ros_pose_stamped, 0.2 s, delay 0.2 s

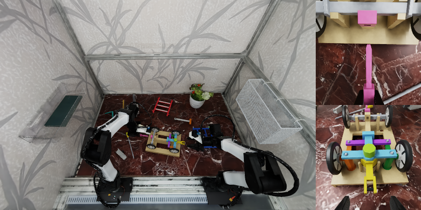R 228 -145 84, 18 85 -50, 98 -21 -1, 49. L 289 188 78, -2 -22 -97, -99 17 -1, 11. Camera -119 46 888, 64 1 -77, 0 -100 -1
right_pose: {position: {x: 0.2278, y: -0.1448, z: 0.0844}, orientation: {x: -0.675, y: -0.543, z: -0.387, w: 0.316}}
right_gripper: {position: 0.0491}
left_pose: {position: {x: 0.2889, y: 0.1877, z: 0.0780}, orientation: {x: 0.641, y: -0.759, z: 0.078, w: 0.081}}
left_gripper: {position: 0.0111}

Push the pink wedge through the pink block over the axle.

right_gripper: {position: 0.0495}
left_pose: {position: {x: 0.2897, y: 0.1766, z: 0.0729}, orientation: {x: 0.634, y: -0.762, z: 0.082, w: 0.098}}
left_gripper: {position: 0.0000}
